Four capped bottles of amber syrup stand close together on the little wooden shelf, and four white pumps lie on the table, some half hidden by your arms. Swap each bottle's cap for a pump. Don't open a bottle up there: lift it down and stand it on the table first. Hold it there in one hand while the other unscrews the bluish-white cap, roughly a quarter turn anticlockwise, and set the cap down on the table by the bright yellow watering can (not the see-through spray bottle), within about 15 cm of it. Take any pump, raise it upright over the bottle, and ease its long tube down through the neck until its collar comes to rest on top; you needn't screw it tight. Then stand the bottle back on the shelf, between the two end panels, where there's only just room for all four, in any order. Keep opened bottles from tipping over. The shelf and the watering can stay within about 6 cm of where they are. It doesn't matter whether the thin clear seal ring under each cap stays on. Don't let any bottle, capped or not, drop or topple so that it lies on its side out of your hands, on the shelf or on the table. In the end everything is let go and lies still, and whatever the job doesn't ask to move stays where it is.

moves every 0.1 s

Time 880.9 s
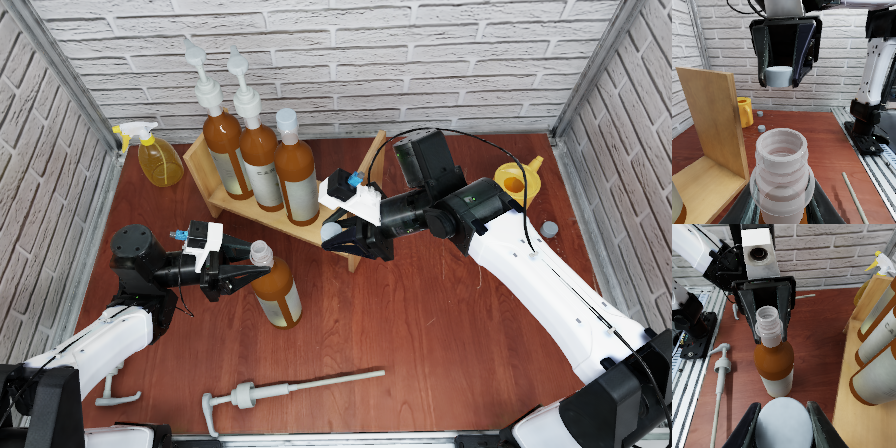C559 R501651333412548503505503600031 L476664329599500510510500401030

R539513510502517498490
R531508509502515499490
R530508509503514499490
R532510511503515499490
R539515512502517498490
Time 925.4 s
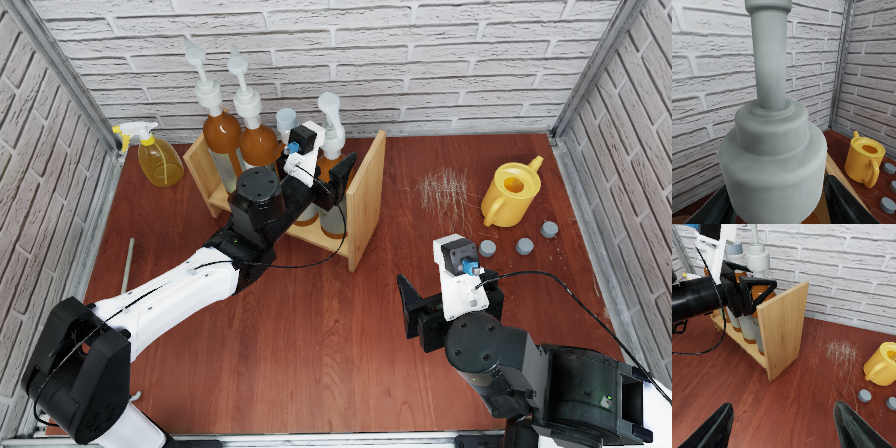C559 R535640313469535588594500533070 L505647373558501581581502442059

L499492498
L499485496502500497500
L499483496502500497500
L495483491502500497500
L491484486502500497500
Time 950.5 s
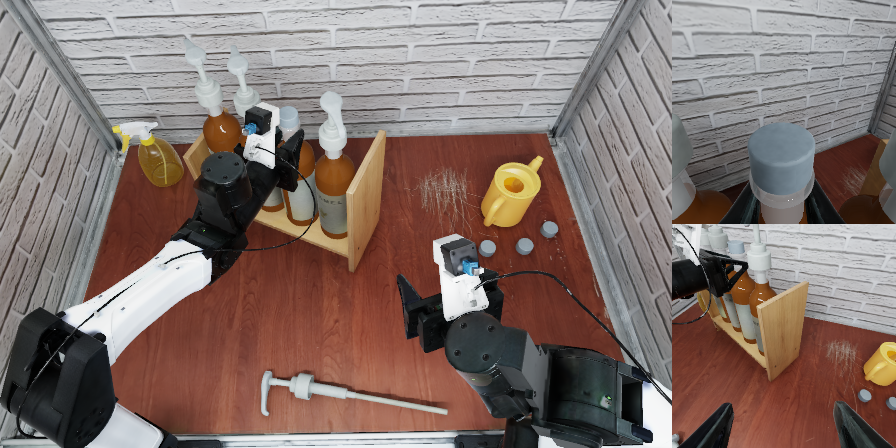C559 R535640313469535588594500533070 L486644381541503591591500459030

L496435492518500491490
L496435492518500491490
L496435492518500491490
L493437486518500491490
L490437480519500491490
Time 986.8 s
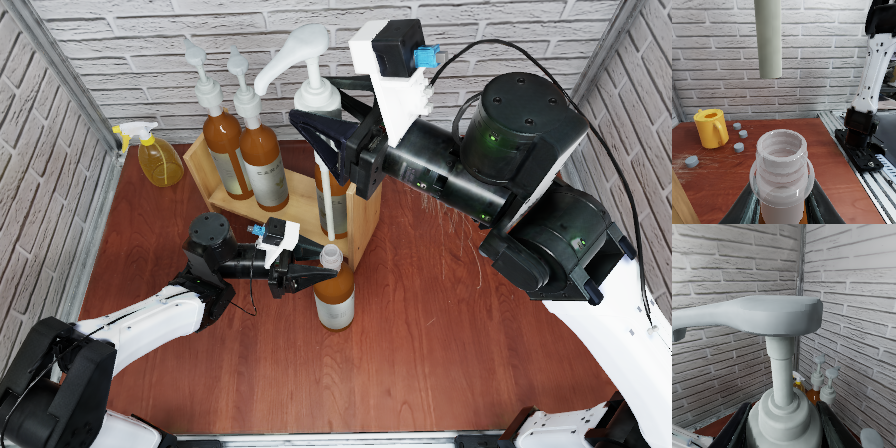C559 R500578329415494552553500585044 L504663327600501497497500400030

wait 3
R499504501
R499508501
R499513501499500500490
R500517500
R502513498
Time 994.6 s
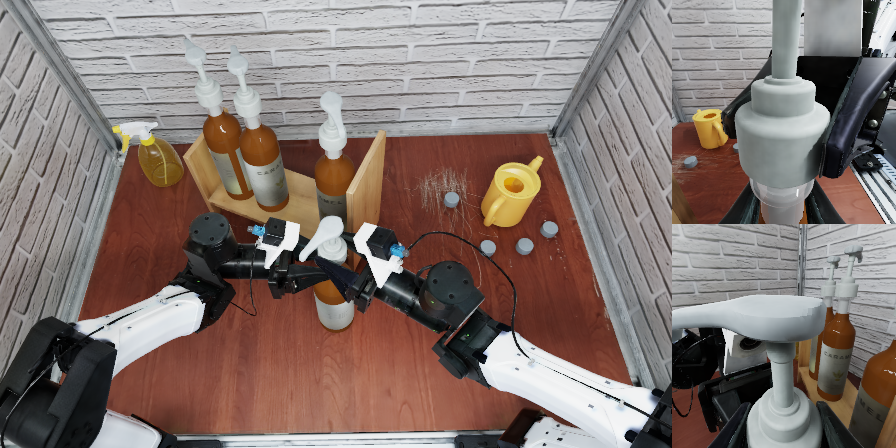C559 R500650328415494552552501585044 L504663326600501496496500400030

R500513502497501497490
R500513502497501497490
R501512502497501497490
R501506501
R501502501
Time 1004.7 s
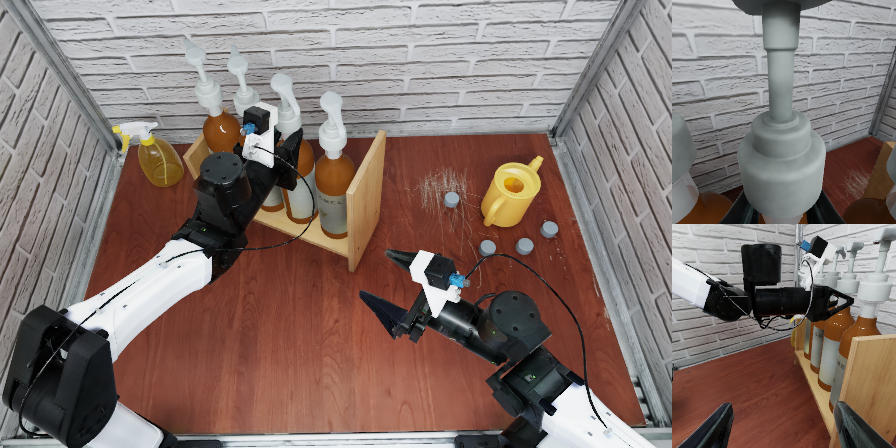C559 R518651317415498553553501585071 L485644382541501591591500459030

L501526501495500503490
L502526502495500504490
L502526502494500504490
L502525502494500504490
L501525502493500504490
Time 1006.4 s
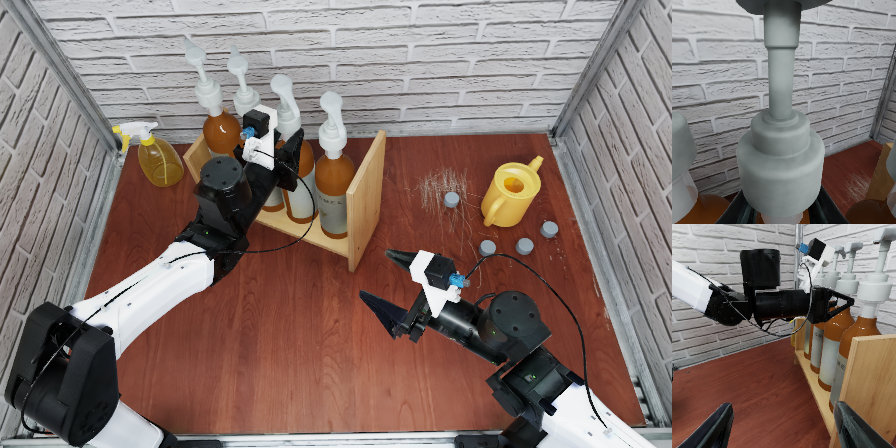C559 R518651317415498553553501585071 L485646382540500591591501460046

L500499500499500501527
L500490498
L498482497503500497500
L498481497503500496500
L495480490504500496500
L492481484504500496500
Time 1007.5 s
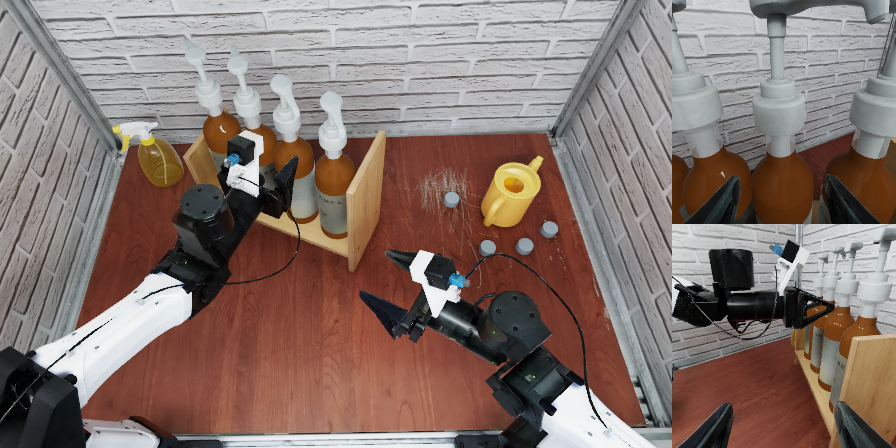C559 R518651317415498553553501585071 L480646369541501591591503459060

L487492474
L489494478
L491496481
L492497484
L494497489
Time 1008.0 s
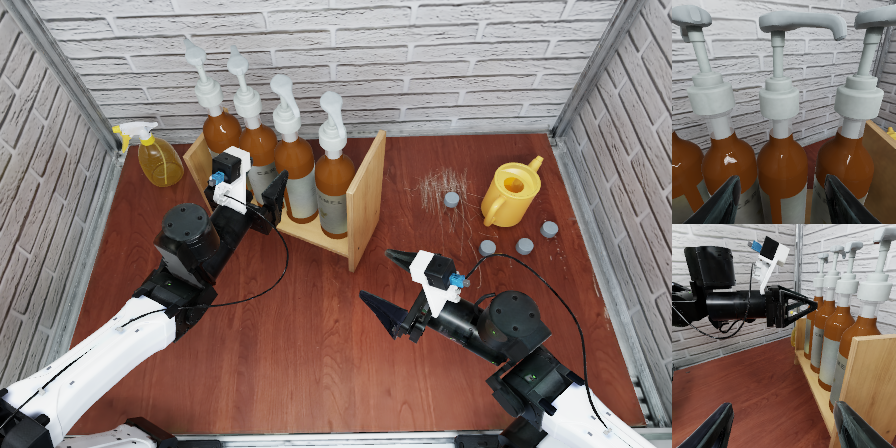C559 R518651317415498553553501585071 L476645361541501591591503459060

L494497490
L494497490
L493497489
L493495488
L494494489
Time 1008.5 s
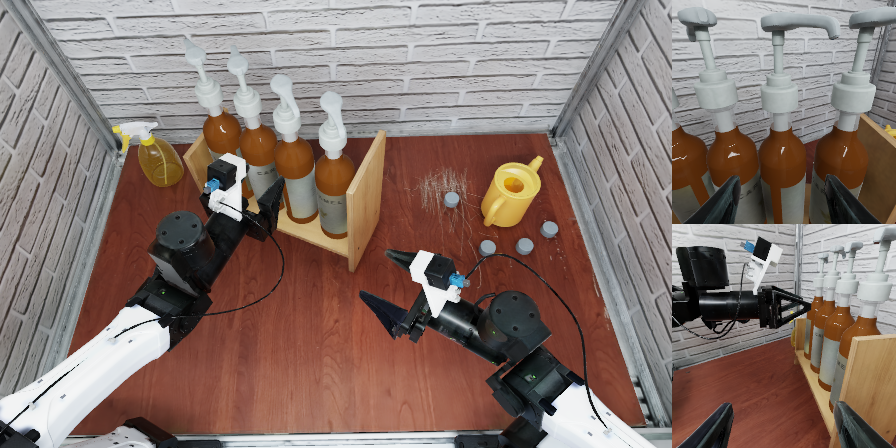C559 R518651317415498553553501585071 L475645358542501591591503458060

L495495492
L496496494
L496498496
L497498497
L497497497
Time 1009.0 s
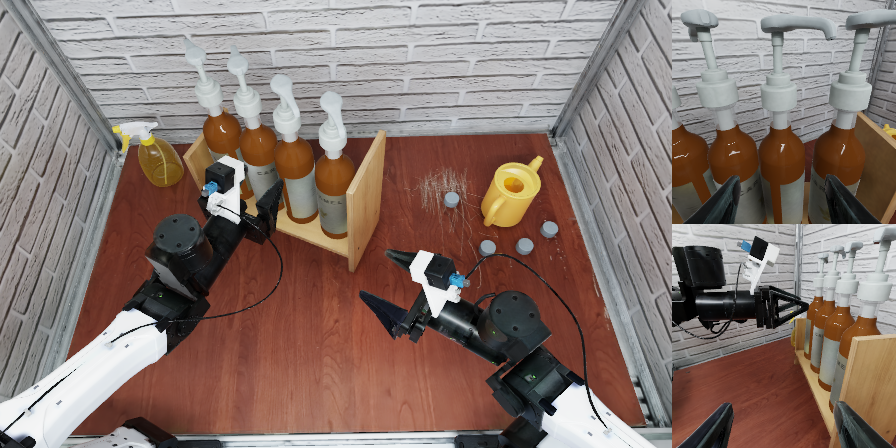C559 R518651317415498553553501585071 L475645357542501591591503458060

L497496497
L497496497
L498497498
L499499499
hold
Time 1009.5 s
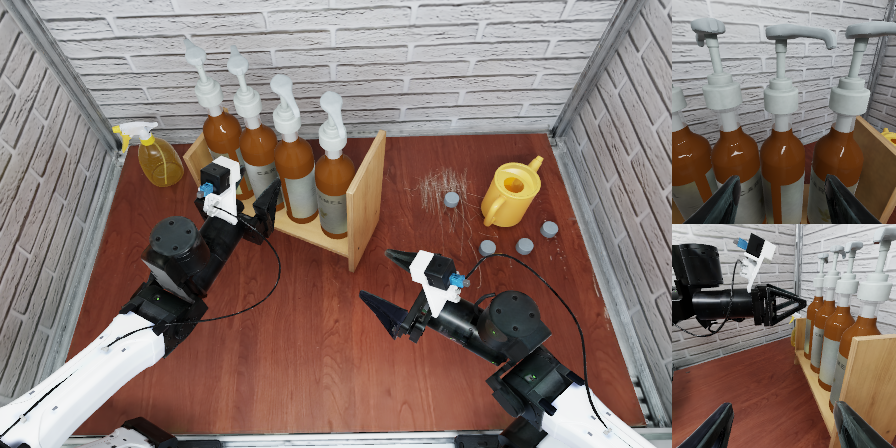C559 R518651317415498553553501585071 L474644357541500591591501459060

hold
hold
hold
hold
hold
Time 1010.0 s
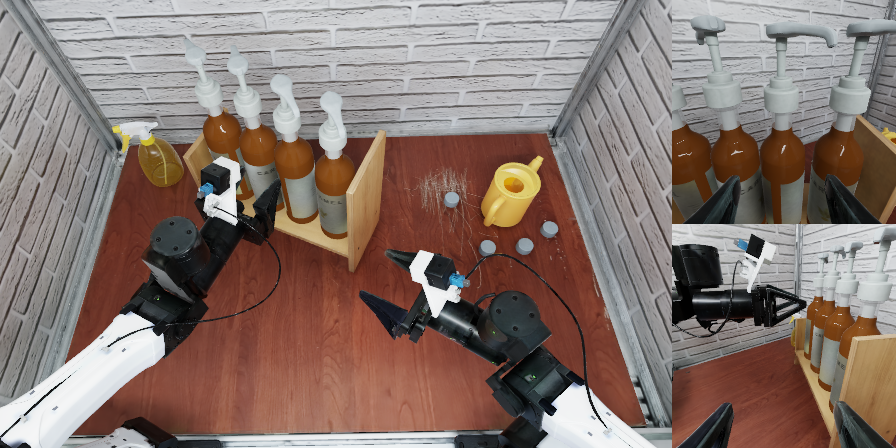C559 R518651317415498553553501585071 L474644356541500591591501459060

hold
hold
hold
hold
hold
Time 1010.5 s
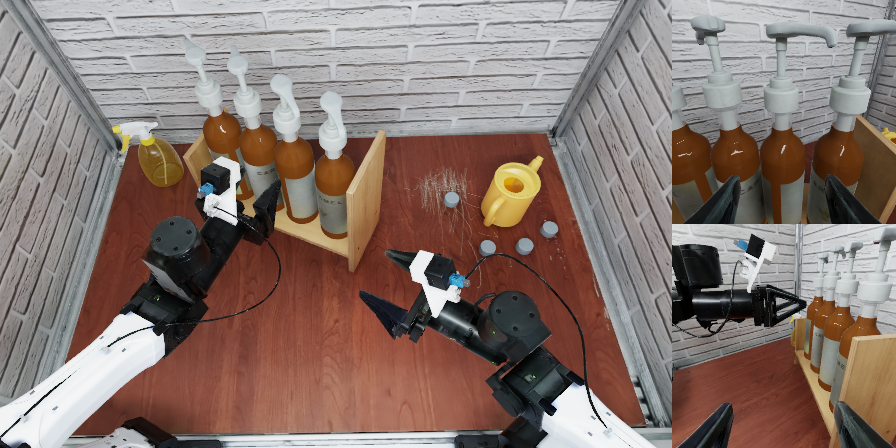C559 R518651317415498553553501585071 L474644356541500591591501459060

hold
hold
hold
hold
hold
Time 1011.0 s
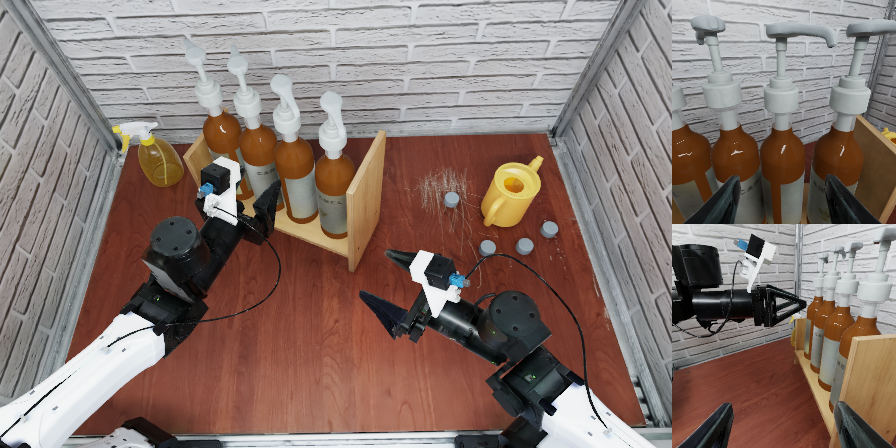C559 R518651317415498553553501585071 L474644356541500591591501459060

done
